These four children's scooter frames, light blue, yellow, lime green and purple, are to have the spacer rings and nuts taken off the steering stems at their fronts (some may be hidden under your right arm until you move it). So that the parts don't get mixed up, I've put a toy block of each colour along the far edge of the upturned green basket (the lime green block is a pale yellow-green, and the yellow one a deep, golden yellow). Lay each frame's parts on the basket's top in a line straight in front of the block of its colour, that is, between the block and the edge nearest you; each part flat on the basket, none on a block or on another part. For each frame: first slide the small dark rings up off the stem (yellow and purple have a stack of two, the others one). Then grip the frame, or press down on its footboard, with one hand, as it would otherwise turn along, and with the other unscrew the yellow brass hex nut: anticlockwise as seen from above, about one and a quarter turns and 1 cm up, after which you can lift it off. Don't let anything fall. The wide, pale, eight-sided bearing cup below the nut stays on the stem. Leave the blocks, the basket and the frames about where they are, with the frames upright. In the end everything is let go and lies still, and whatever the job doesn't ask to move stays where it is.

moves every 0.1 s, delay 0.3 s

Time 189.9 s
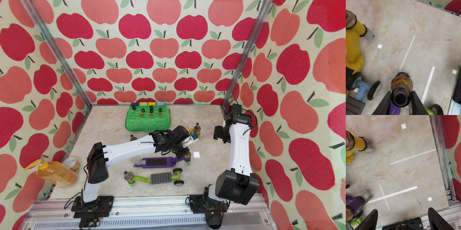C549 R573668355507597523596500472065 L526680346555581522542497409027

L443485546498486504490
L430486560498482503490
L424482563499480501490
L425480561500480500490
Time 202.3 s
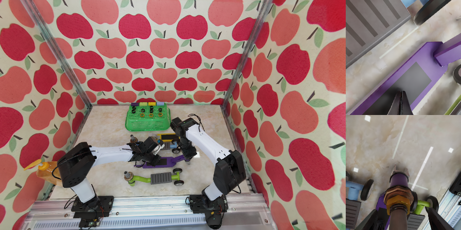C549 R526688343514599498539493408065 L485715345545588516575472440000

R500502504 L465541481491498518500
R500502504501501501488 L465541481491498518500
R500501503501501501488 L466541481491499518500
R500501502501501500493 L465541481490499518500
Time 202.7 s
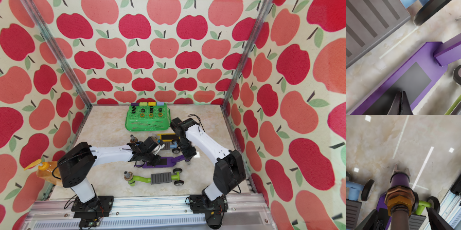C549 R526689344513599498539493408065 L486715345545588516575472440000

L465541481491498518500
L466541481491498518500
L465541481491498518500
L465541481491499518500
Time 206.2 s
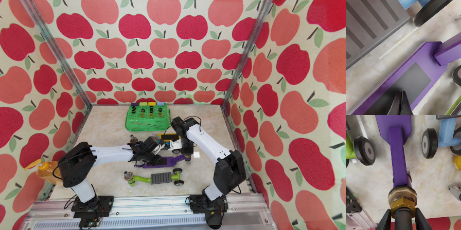C549 R527688346514599502498499600030 L486715345545588516575472440000

R496502496495483502523 L464541480491499519500
R496502496496489502523 L464541480490498519500
R496502496497492502516 L464542480490498519500
R497500497498496502500 L464541480490498519500
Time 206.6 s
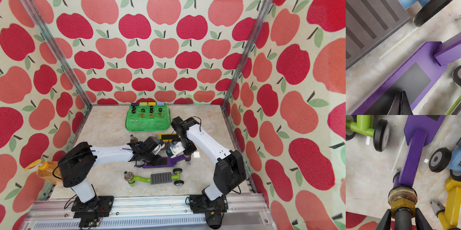C549 R527688346514599502459504591032 L486715345545588516575472440000

R497499497 L464541480490498519500
R497499498 L464541480490498519500
R497499498 L464541480490498519500
R498499499 L464541480490499519500
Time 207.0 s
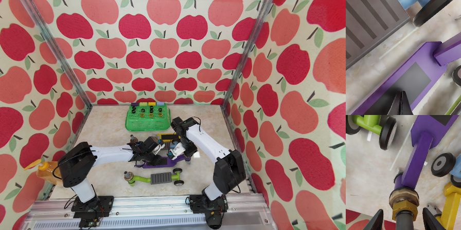C549 R527689346515599501451507587051 L486715345545588516575472440000

R499498499503526500500 L464541480491499519500
R499497500506551500500 L464541480490498519500
R500497500510582500500 L464541480490498519500
R499497500513603500500 L464541480490498519500
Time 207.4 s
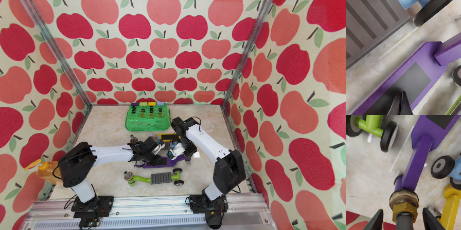C549 R526689346513599500452507588051 L486715345545588516575472440000

R499498501515617500500 L464541480490498519500
R499497502517628500500 L464542480490498519500
R499498502518638500500 L464541480491498519500
R499497502520649500500 L464541480491498519500
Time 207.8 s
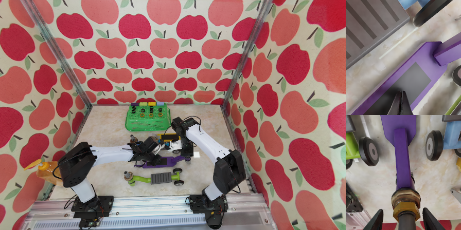C549 R527689345513599499516499599051 L486715345545588516575472440000

R499497502521659499500 L464541480491499519500
R499497503522670499500 L464541480491499519500
R499498503521659499500 L464542480490498519500
R499497504520648499500 L464541480490498519500
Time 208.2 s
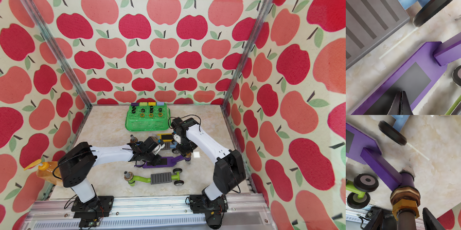C549 R527689345513599498586489550051 L486715345545588516575472440000

R500497504517623499500 L464541480490498519500
R500497504514598499500 L464541480490498519500
R500497504511573499500 L464542480490499519500
R500497505508548499500 L464541480491499519500
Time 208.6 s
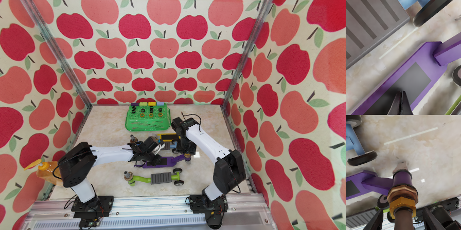C549 R527689344512599497593487465051 L486715345545588516575472440000

R501497505506527499500 L464541480490498519500
R501497505505515498500 L464541480490498519500
R501497505504508498500 L464541480490498519500
R501497505503505499500 L464541480490498519500
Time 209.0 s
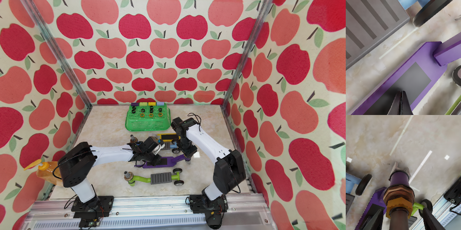C549 R526689344512599497553491416051 L486715345545588516575472440000

R501497505503503499500 L464541480490498519500
R501497505503502499500 L464541480491498519500
R501497505503501499500 L464541480491499519500
R502498505503500499500 L464541480491499519500
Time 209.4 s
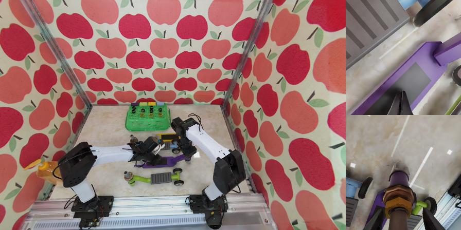C549 R526689343512599497545492411051 L486715345545588516575472440000

R501498504 L464541480490498519500
R501499503 L464541480490498519500
R500499502 L464541480490498519500
L464541480490498519500
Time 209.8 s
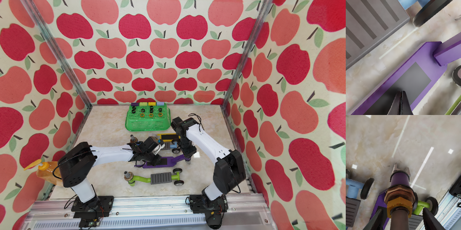C549 R526689344512599498544493410051 L486715345545588516575472440000

L464541480491498519500
L464541480490498519500
L464541480490498519500
R501499501500504500467 L464541480491499519500
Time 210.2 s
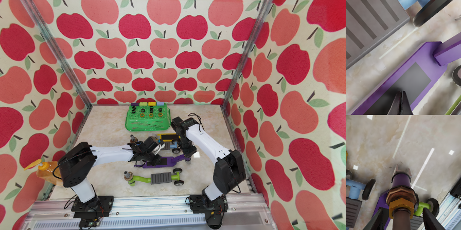C549 R527689345513599499544494410051 L486715345545588516575472440000

R501499502501508500467 L464541480491499519500
R501500502501507500483 L464541480490498519500
R502500501500506500489 L463541480490498519500
R502500501497483499489 L463541480490498519500
R502501501495461499489 L463541480490498519500
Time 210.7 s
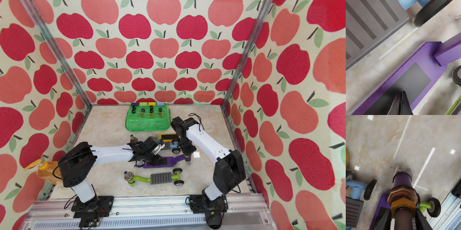C549 R526689345513599500542494409030 L486715345545588516575472440000

R502500501491434499490 L463541479490498519500
R502500501489414499490 L463541479490498519500
R501500501487402499490 L463541479490498519500
R501500501487396500490 L463541479490498519500
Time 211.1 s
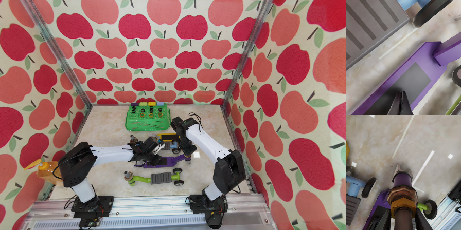C549 R527689345513599500556493418030 L486715345546588516575472440000

R500500501486391500490 L463542479490498519500
R499500502485386500490 L463541479490499519500
R498500501484381501490 L463541479490499519500
R498500501483376501490 L463541479490498519500
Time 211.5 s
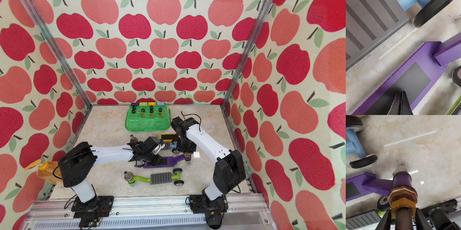C549 R527688345514599500598486488030 L486715345546588516575472440000

R497500501482372501490 L463541479490498519500
R496500500481365501490 L463542479490498519500
R496500498479357501490 L462542478490499519500
R495500497478350500490 L462541478490499519500
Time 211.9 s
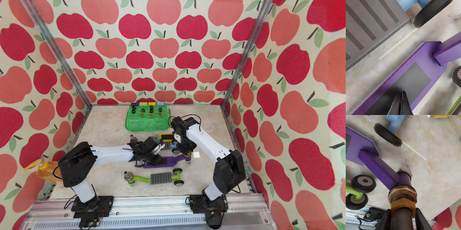C549 R528688346515599501574488566030 L486715346546588516575472440000

R495500497479361500490 L462542478490499519500
R495500496480371500490 L462542478490499519500
R496500496483395501490 L462541478490498519500
R496501495486418501490 L462541478490498519500
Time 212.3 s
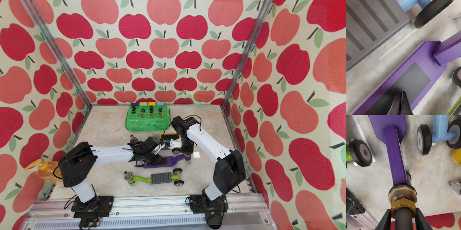C549 R528688347515599502505497600030 L486715346546587516575472440000

R496501494489441501490 L462542478490498519500
R496501494491464502490 L462542478490499519500
R497501493493480502490 L462541478490499519500
R497501493494489502490 L462542478490498519500
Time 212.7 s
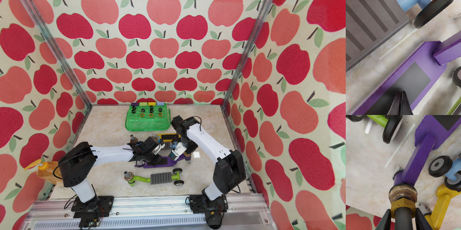C549 R527688348515599503434508574030 L486715346546587516575472440000

R497501493495494502523 L462542478490499519500
R497501493495496502523 L462541478490498519500
R497502493495498502516 L462542478490499519500
R498502494496500501500 L462542478490498519500
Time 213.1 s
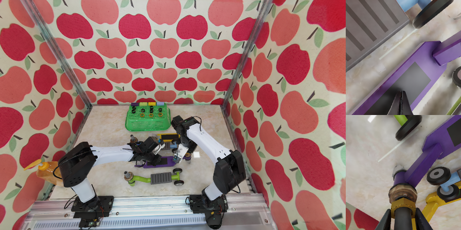C549 R527687348515599504419510558033 L486715346546587516575472440000

R499502496 L462541478490498519500
R500502498 L462542478490499519500
R500502499 L462542478490499519500
L462541478490498519500
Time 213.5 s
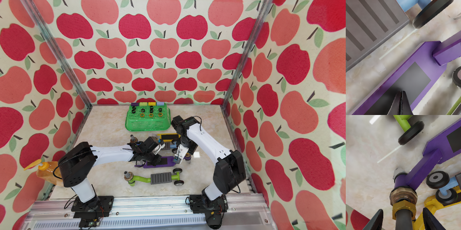C549 R526687346513599501417510555051 L486715346546587516575472440000

R500500500503526500500 L462542478490499519500
R500499501506551500500 L462542478490499519500
R500499501510581500500 L462541478490498519500
R500500501513603500500 L462541478490498519500
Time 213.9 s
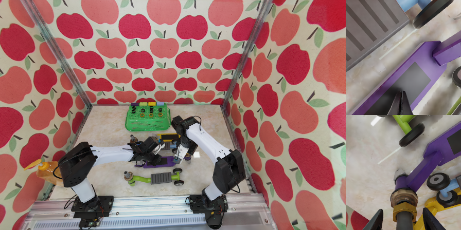C549 R526688346513599500418511556051 L486715346546587516575472440000

R500500500515617500500 L462542478490499519500
R500500501516627500500 L462541478490499519500
R500500501517637500500 L462541478490498519500
R500500501519647500500 L462542478490498519500
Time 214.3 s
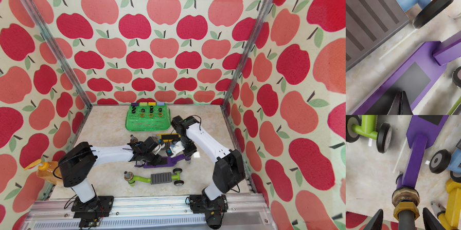C549 R526687346513599499471505596051 L486715346546587516575472440000

R499500501520657500500 L462541478490499519500
R499500502522667500500 L462542478490499519500
R499500502521656500500 L462542478490498519500
R499500503519645500500 L462542478490498519500
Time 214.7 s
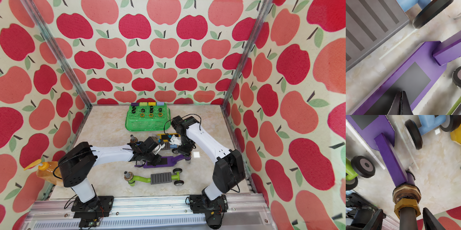C549 R527687346514599499556493583051 L486715346546587516575472440000

R499500503516619500500 L462541478490498519500
R499500503513594499500 L462541478490499519500
R500500504510568499500 L462542478490499519500
R500500504508543499500 L462541478490498519500
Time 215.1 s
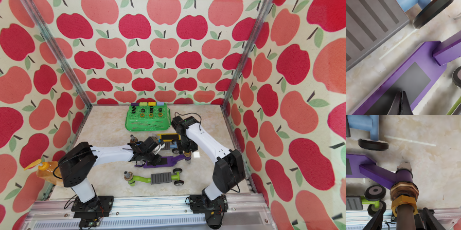C549 R527687345513599498599487508051 L486715346546587516575472440000

R500500505505522499500 L462542478490498519500
R500499505504512500500 L462541478490498519500
R500499505504506500500 L462541478490499519500
R500499505504504500500 L462542478490499519500
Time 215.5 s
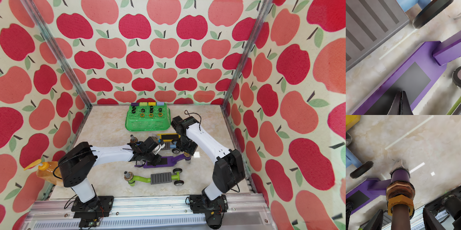C549 R527688344513599497584487447051 L486715346546587516575472440000

R500499505503502500500 L462542478490499519500
R500499505503500499500 L462541478490499519500
R501499504 L462541478490498519500
R501499503 L462542478490498519500
